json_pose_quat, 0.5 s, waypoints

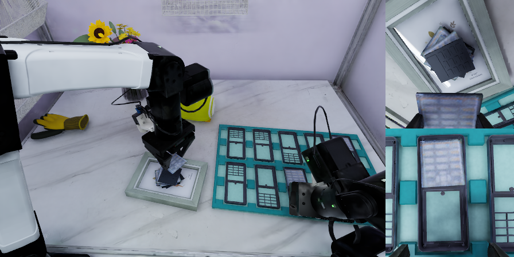R 158 -276 45, 49 -4 -87, -10 -99 -1, 69. L 223 44 113, -1 0 -100, 77 -64 0, 47. Camera -148 -32 558, 73 5 -68, 5 -100 -2
{"right": {"position": [0.158, -0.276, 0.045], "rotation": [0.009, 0.966, -0.050, 0.254], "gripper": 0.069}, "left": {"position": [0.223, 0.044, 0.113], "rotation": [0.001, -0.906, -0.424, 0.003], "gripper": 0.047}}

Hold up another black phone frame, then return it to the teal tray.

{"right": {"position": [0.167, -0.272, 0.053], "rotation": [-0.001, 0.960, -0.048, 0.275], "gripper": 0.070}, "left": {"gripper": 0.043}}
